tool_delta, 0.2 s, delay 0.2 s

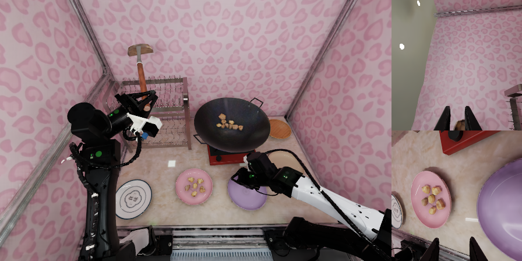R 163 713 321, -50 80 34, 82 56 -12, 32. L -141 301 406, 74 -18 65, 9 98 16, 18. Camera 871, -2 75 66, 100 3 0

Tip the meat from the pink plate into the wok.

R462488533493498524500 L464501459495481485482
